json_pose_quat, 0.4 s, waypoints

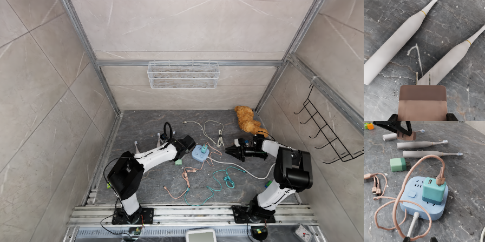R 303 -210 124, 20 94 -27, 98 -21 0, 17. L 316 125 102, 52 30 -80, 64 -75 13, 40. Camera -121 67 886, 65 -1 -76, -1 -100 1
{"right": {"position": [0.303, -0.210, 0.124], "rotation": [0.379, -0.619, -0.501, -0.471], "gripper": 0.017}, "left": {"position": [0.316, 0.125, 0.102], "rotation": [0.047, -0.883, -0.347, -0.312], "gripper": 0.040}}

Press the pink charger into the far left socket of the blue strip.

{"left": {"position": [0.334, 0.076, 0.114], "rotation": [-0.048, -0.913, -0.404, -0.031], "gripper": 0.000}}
